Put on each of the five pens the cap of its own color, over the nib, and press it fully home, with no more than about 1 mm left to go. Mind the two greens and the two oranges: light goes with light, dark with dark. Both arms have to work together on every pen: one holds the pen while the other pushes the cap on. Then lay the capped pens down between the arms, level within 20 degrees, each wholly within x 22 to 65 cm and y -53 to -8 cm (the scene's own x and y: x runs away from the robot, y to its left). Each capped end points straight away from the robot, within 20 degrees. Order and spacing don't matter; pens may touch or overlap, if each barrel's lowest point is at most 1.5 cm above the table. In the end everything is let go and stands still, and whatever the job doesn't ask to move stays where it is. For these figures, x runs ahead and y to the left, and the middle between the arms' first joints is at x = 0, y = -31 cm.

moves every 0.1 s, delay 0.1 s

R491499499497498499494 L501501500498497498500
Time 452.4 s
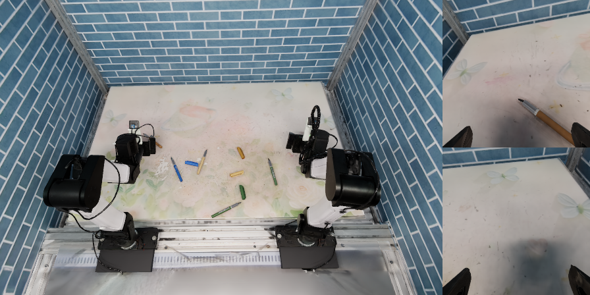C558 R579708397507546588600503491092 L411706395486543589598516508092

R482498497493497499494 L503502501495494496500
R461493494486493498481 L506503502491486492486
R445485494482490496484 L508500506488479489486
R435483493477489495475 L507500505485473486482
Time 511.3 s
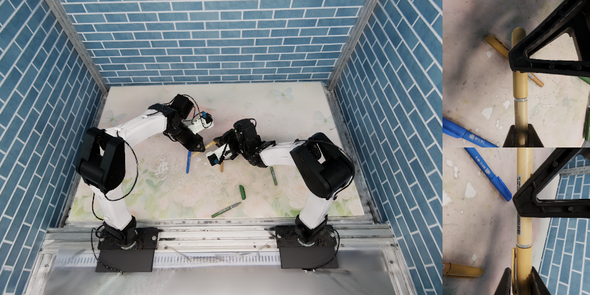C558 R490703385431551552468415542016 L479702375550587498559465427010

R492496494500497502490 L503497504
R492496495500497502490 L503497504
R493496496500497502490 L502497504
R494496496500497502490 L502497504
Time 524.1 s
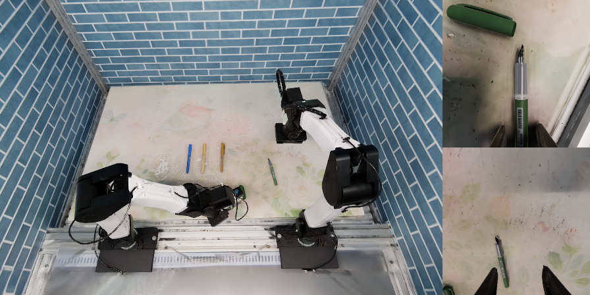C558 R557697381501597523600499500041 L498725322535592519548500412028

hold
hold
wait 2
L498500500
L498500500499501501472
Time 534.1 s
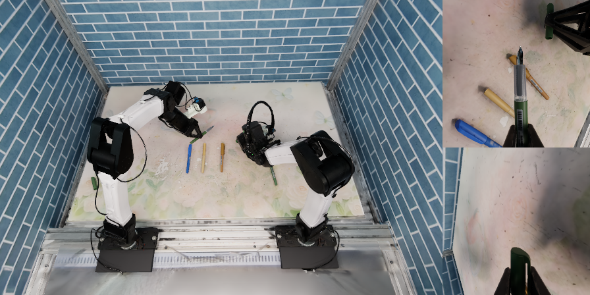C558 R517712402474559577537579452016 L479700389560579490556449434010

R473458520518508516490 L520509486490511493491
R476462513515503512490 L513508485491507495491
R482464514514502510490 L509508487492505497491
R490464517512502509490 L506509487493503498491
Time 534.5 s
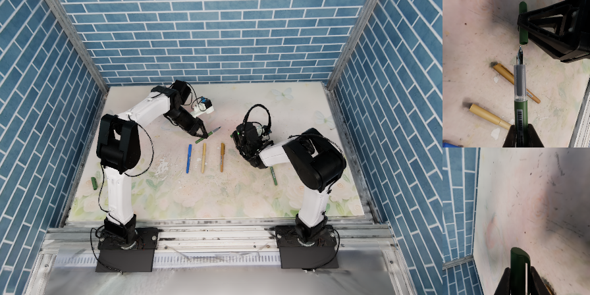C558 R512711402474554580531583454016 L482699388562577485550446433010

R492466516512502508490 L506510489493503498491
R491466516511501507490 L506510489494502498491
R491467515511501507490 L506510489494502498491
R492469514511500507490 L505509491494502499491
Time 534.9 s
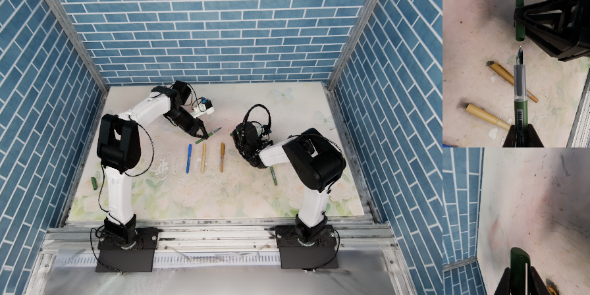C558 R512708404474551582529585456016 L483699388563576483549444433010

R494476509509500505490 L503509492495501499491
R496484505506500504490 L500507495496501500491
R498489503503500502490 L499502497
R499493501
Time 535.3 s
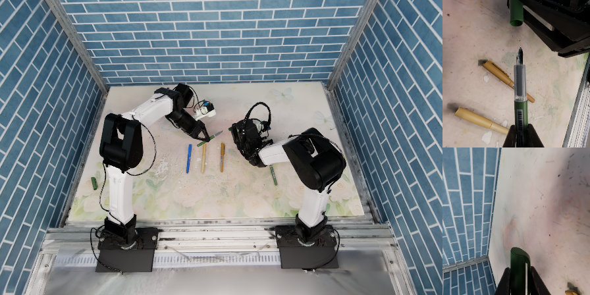C558 R510704406472545585525589461016 L484701386563574479547441435010

R499495500
R499496500
R500496500
R500496500
R500497499
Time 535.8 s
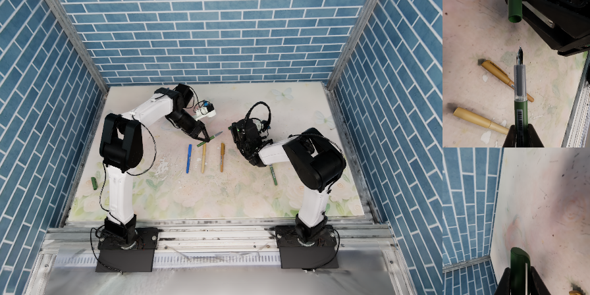C558 R510703406472544585525589462016 L484701386563574479547441435010

hold
hold
R500502499
R500503499
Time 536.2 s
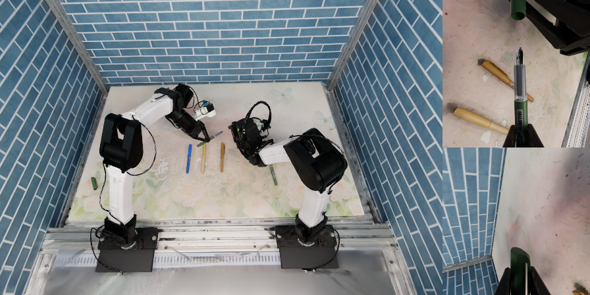C558 R510702406472544585525589462016 L484701386563574479547441435010

R500502499
R500502499
R500503499
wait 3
R495501497
R490500495
R488499493
R489499494
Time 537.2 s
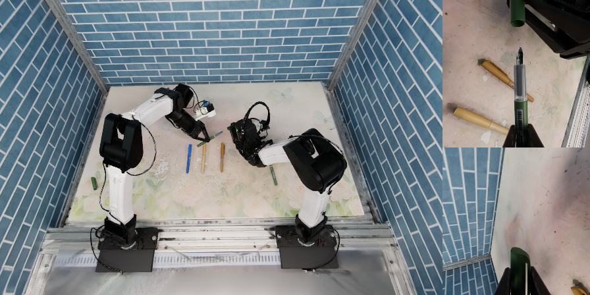C558 R507702405471544585526589462016 L484701386563574479547441435010

R496500497
hold
R502500501
hold
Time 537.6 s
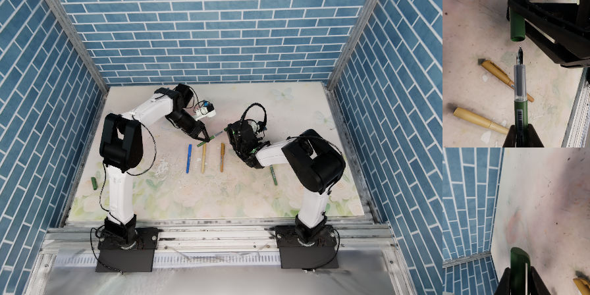C558 R506702404471544585526589462016 L484701386563574479547441435010

hold
hold
hold
hold
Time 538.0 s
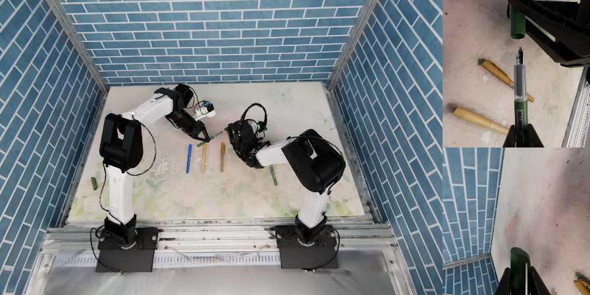C558 R506702404472544585525589462016 L484701386563574479547441435010

hold
R497501498
R494500496500498500490
R493500495
R493501495
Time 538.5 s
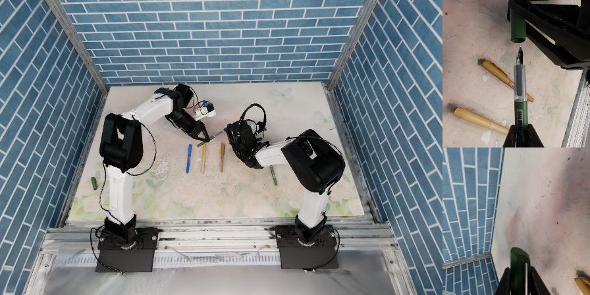C558 R505702403471544585525589462016 L484701386563574479547441435010

R493501495500498500490
R492500495500497500490
R489500492500498500490
R486500490500500500490
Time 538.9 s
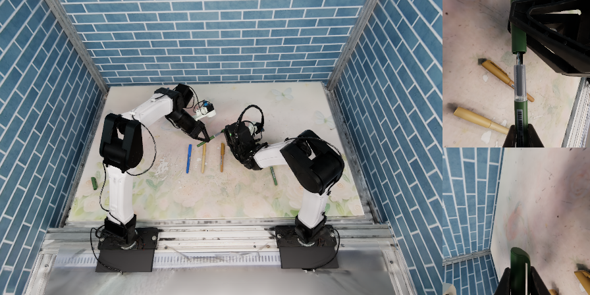C558 R502702401470544584526589463016 L484701386563574479547441435010

R483499487500502500490
R481499486500503500490
R484499488501503501490
R486499490
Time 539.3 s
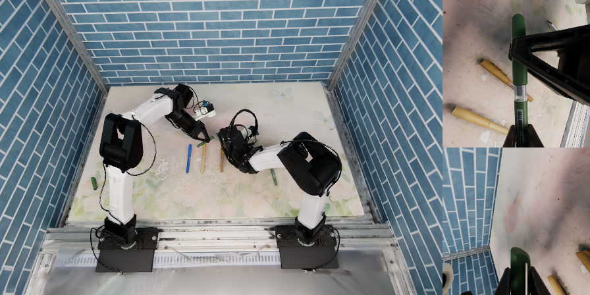C558 R496702396471545585527589462016 L484701385564574478547440435010

R489500493 L499502502
R487500493 L499502503
R487500495 L500501504
R488500497 L501501504501497501491
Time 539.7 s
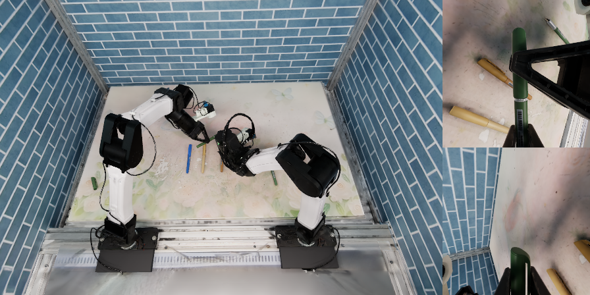C558 R496702394474545586526589462016 L483701384563574477545440434010

R488499498 L501501505501497501491
R488499498 L501501505501497501491
R488498498501498502490 L501500506501497501491
R488498498501498502490 L501499506501497501491
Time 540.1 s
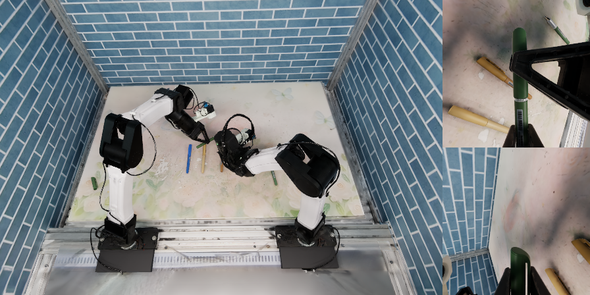C558 R496702394475545586526588461016 L483702384563574477546440435010

R488497498501498502490 L501499505
R490497498501497502490 L501499505
R492496498501497502490 L501499504
R492496498501497502490 L501499504
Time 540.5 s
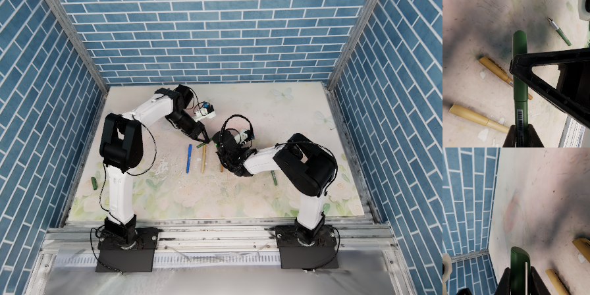C558 R495703394476545586526588461016 L483702384563574477548440436010

R492496498501497502490 L501499504
R492496498501497502490 L501499504
R492496498501497502490 L501498504503500499491
R492496498501497502490 L501499504503500499491
R492496498501497502490 L501499504503501499491
R493496498501497502490 L501498504503501499491
R493495498501497502490 L501498505503501499491
R493495498501497502490 L501498504503501499491
R499496503501497502490 L501498504503501499509
R506496508501497502490 L501498504503501499500
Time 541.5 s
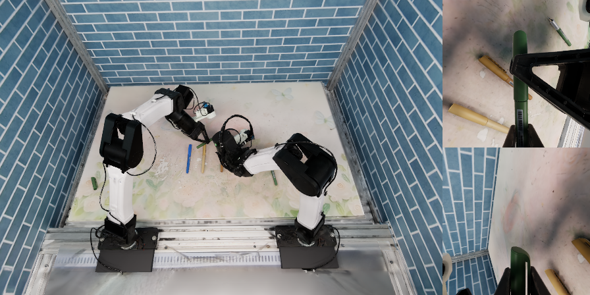C558 R495703394476545586526588461016 L483702384563574477549439437011

R506496507501497502490 L501498504503501499533
R505496507501497502490 L502498504504502499532
R509499506 L501497499503503498518
R515504506499502497490 L500497493499504498500
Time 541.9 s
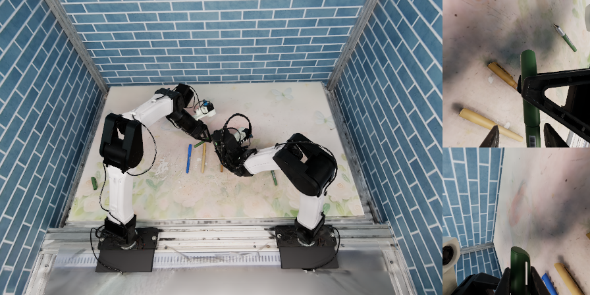C558 R491700395468541585523591465016 L484703388563576482551443435042

R518507505498503496490 L499497491498504498500
R519508505498504495490 L499497490498504499500
R518508505498504496490 L493488493497503499500
R517508503498503496490 L487480497498502499500
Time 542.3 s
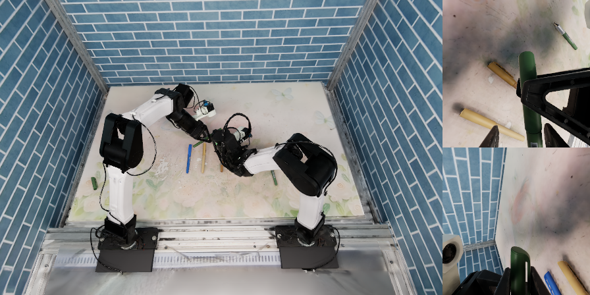C558 R491700395468541585524591465016 L483703386562576480549443434042

R516510501496500492490 L473472500499499499500
R512511497494495489490 L461469501499496500500
R510513494490488482490 L446479491499489505500
R509515493487481477490 L439484482501484509500
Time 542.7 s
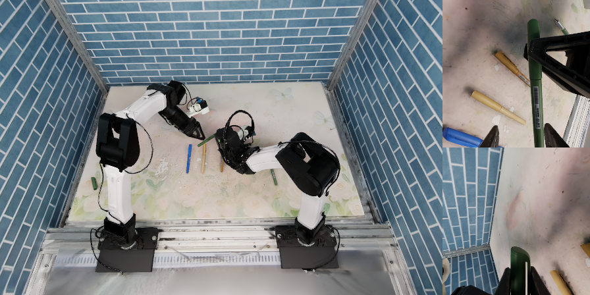C558 R496703396470550582535585461016 L470697387561577482554443439042

R508517493484477472490 L431493473502480514500
R506516492483474470490 L427502475503476517500
R506518489482472468490 L423510480504474519500
R509522486480471467490 L420514482504472520500
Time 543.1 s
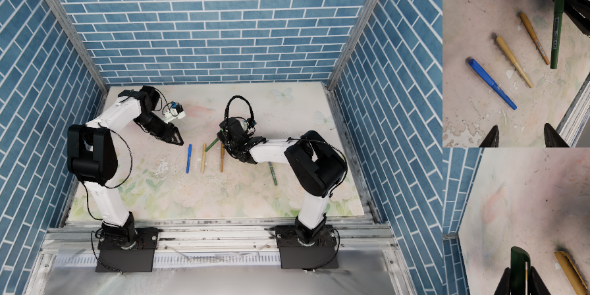C558 R499704397470567567565566463016 L447697376552585495574452453042

R512526484479470466490 L420514483504472520500
R514532483478471465490 L419514483504472521500
R516539480476471463490 L419515482504472521500
R518541478475471462490 L418516481503473521500
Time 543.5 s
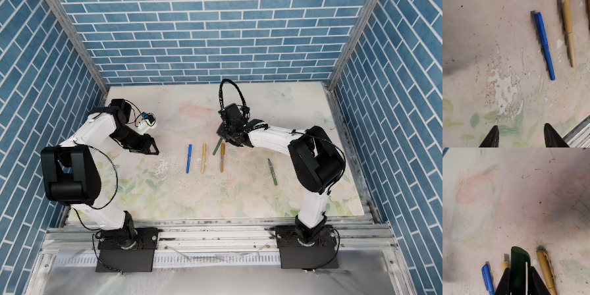C558 R500705397476582552587542474016 L426701369537592508590466473042

R519537478476472463490 L418516480503473521500
R520534479477474465490 L417516479502473522500
R520532480481480472490 L417517478502473522500
R520531481484486477490 L416517478502473522500
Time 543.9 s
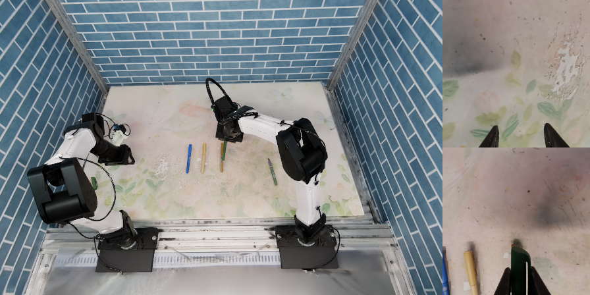C558 R502712394492594532599510496016 L398707360514598517599485504042

R518536483489492484490 L418516479503474522500
R514540488492496489490 L419515480503476522500
R510540491494499492490 L434510485503481520500
R509541492495500493490 L448506491502486517500
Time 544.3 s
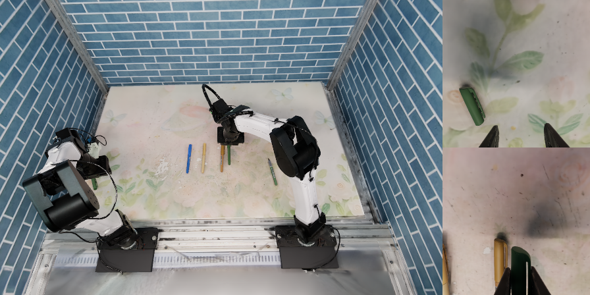C558 R504718392496596527600504501016 L378712353496598518596499527042

R508533493496501494490 L467502497502492512500
R508525494497501495490 L481501500501496508500
R507519495497502495490 L489502500500498505500
R508517494497502495490 L492503499500498504500
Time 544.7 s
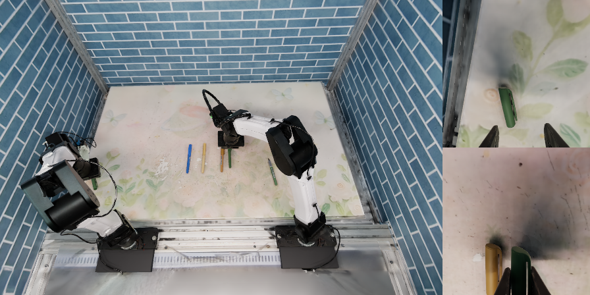C558 R504722392497596527600503502016 L372712353488597520595506531042

R508517493496502495490 L493503498499498504500
R508517493496502495490 L494503498499498503500
R508516493496502495490 L495503498499498503500
R507513493497501496490 L496502499
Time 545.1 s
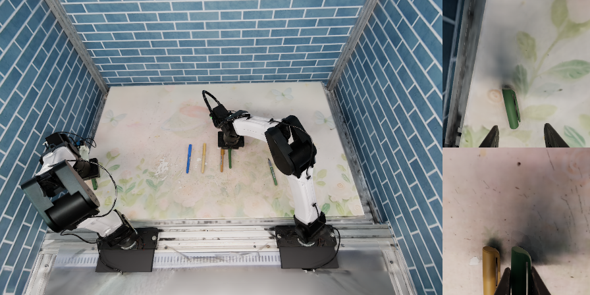C558 R505724392499597525600500501016 L371713353485597520595508531042

R504506495498501497490 L498502499
R502501497
R501500498
hold
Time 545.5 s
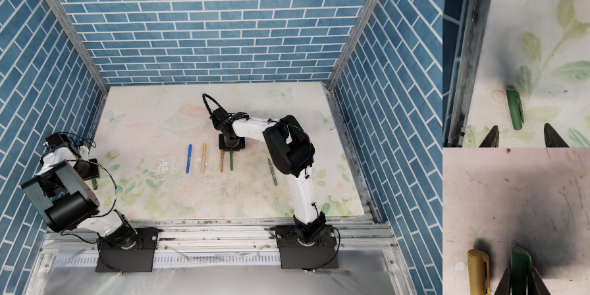C558 R507726391502597525600498500016 L370713353484597519594510532042

hold
hold
R501500499499500500507
hold
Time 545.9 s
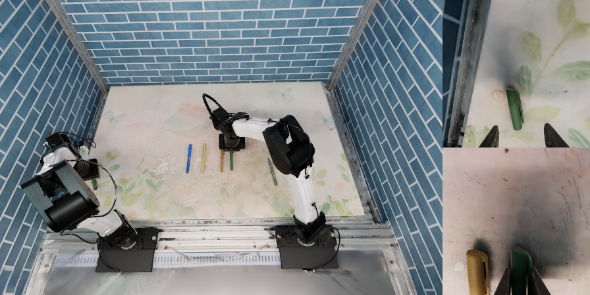C558 R507726391502597525600498500016 L370713353484597519594510532042

R500499499499500500518
R499499499499500500517
R498499500500500501511
R496498503
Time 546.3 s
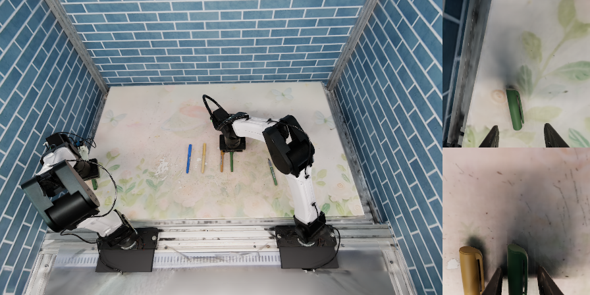C558 R508726390503597523600496500033 L370713353484597519594510532042

R496491504
R496484504
R495475505
R495468505
R498459502
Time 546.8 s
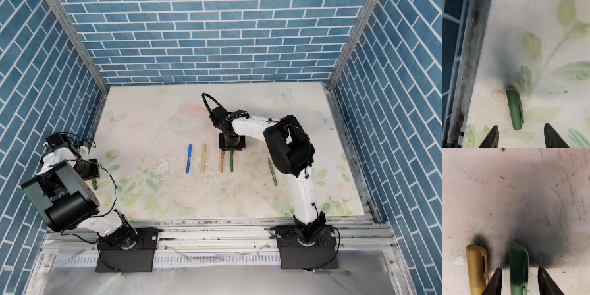C558 R507722391503597523600497500033 L370713353484597519594510532042

R501452499
R510455490502498502500
R517458484505497503500
R529465474506496503500
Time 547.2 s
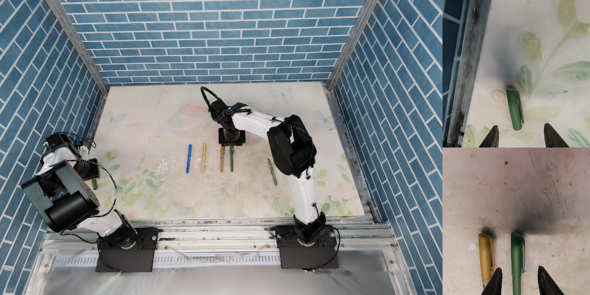C558 R508713389503597523600497500033 L370713353484597519594510532042

R538475468506495502500
R541481469508495503500
R539484472510494503500
R537487474511493504500
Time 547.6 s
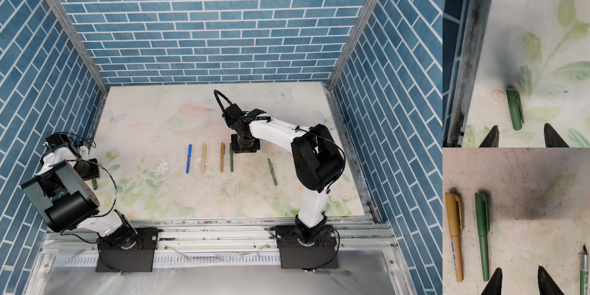C558 R525709374503597525600496503033 L370713353484597519594510532042

R536490475512493504500
R536497475512493504500
R536502474512493504500
R534508476511492504500
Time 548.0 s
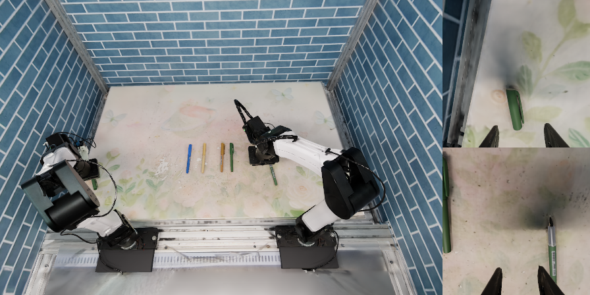C558 R539710363501595531600496506033 L370713353484597519594510532042

R531511478511492504500
R521508486510492504500
R512505492509493504500
R501499501508494504500
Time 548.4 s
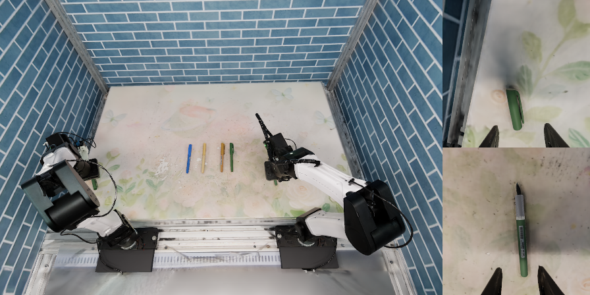C558 R549715355500594535599497510033 L370713353484597519594510532042

R496497505507495503500
R494496506505496503500
R495497506505496503500
R495497505505497503500
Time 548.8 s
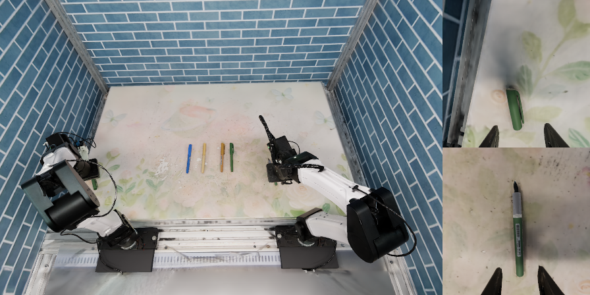C558 R549715355499593536599497511033 L370713353484597519594510532042

R495497505505497503500
R496497504504498503500
R497497503502499502500
R499499502
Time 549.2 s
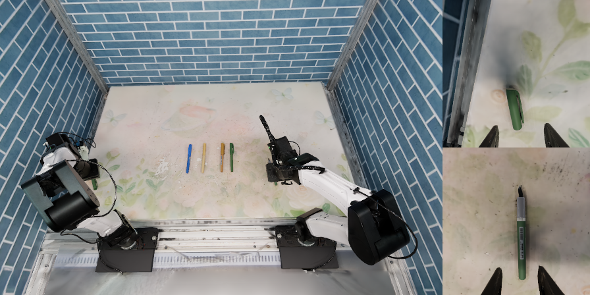C558 R547714356496592540599499514033 L370713353484597519594509532042

hold
hold
hold
hold
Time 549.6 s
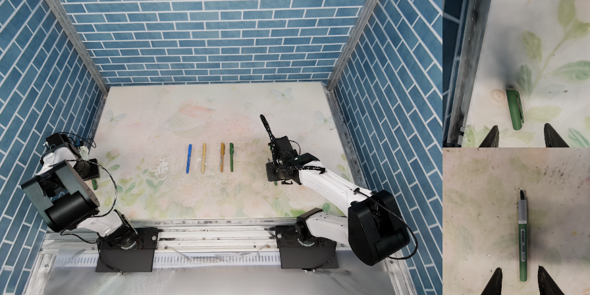C558 R547714357495591540599499514033 L370713353484597519594509532042

R501506502 L497506498500499500500
R502511504 L495513496500497500500
R503521508 L492522495501496500493
R503529511 L488526497502495501493
R501527510501499500494 L488521502503496502494
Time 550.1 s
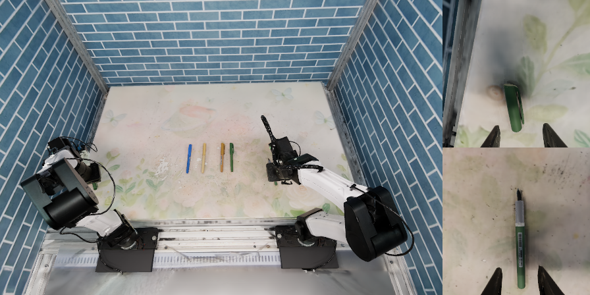C558 R549719358496592538599499512033 L370720349486598515593508535036

R498521509502498501494 L489514507504497503500
R496513509504498501500 L490508509505499504500
R496511508503499501500 L491507508505499504500
R497507505 L493504507504499503500
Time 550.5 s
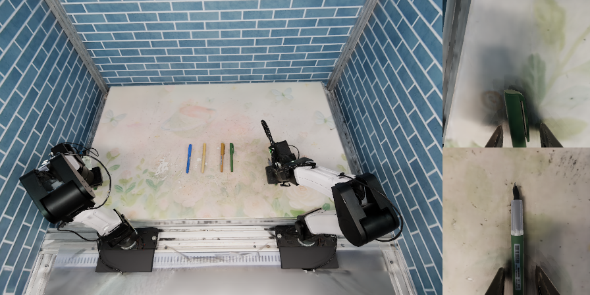C558 R549725359496592539599499514028 L369725349485598516593508536034

R498504503 L493501506503499503500
R499502502 L495501505502499502500
R499502501 L496501504
R500503499 L496501503
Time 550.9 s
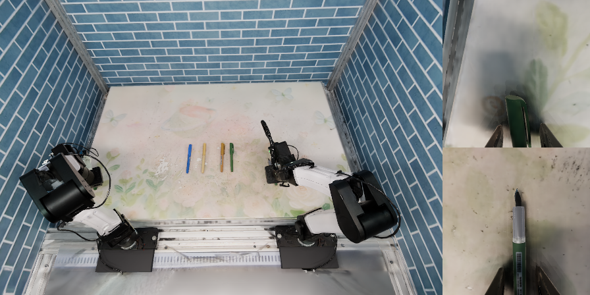C558 R548726360495591541599499514028 L369725350484597517593509537034

R500503499 L496501503
R500502499 L497501503
L498501502
R500501499
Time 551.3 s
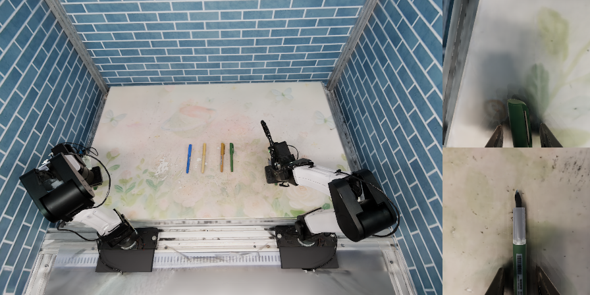C558 R548726360495591541599499514028 L368725351483597518592509537034

R500501498
R500501499
R501501499
hold
R501501499
R500501498
hold
R500501499499500500472 L500500499500500500467
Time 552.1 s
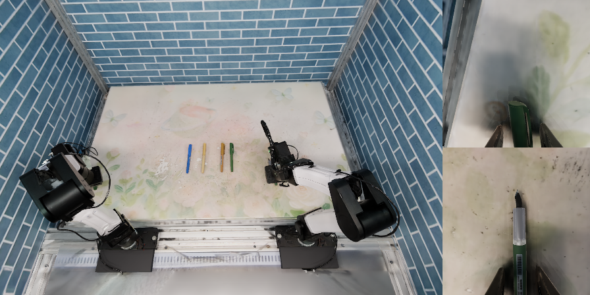C558 R548726360495591541599499514028 L368725351483597519592509537034

R501500499499500500472 L500499499500500500466
R501500498499500499490 L500499498499500500485
R501500498499500499491 L500499498499500500485
R501500498499500499491 L500499498499500500485
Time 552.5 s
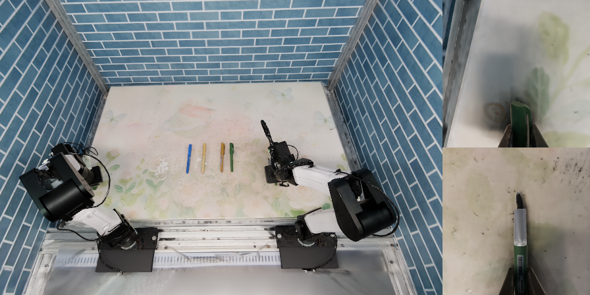C558 R548726360495591541599499514010 L368725351483597519592509537016

R502500498 L500499498
R501493499498498500491 L505489498502498497490
R501486499498497501491 L509479499504497494490
R497471502497492505491 L524461503509493488490
R492455507497489508491 L536443512516490483490
R478450517498484512491 L553444530521489480490
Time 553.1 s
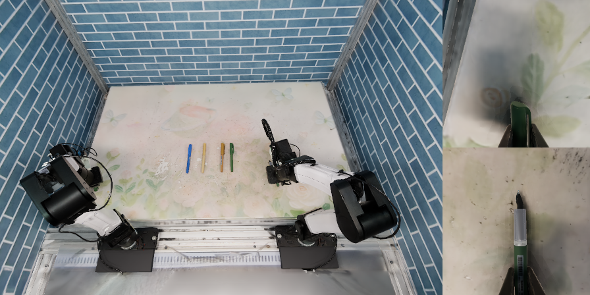C558 R549719361491594534598503519010 L373716351490596524589498545016

R467454520497480514491 L567457541522488478490
R456470518494478515491 L579474547520489475490
R450482517492477515491 L580482547519486473490
R446486519493478516491 L576483548520484474490
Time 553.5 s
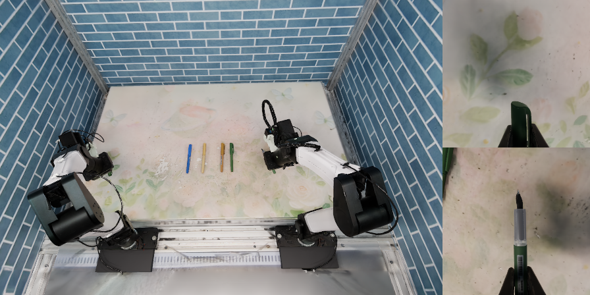C558 R540712367477594525593514533010 L393710362504593537584476549016

R443484522495478517491 L572480553522483475490
R442481523496478517491 L569475558524482476490
R442480523496478517491 L568472561525482476490
R444480521496479517491 L567471562526481475490
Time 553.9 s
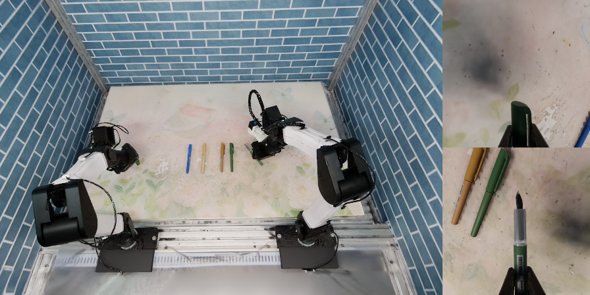C558 R523709375460591509581530550010 L420709376519582554568449554016

R445481518495479517491 L566472562525481475490
R447482515495480517491 L565472563525481475490
R449482513495480517491 L565467565527481476490
R452482511495481516491 L565463565528481475490
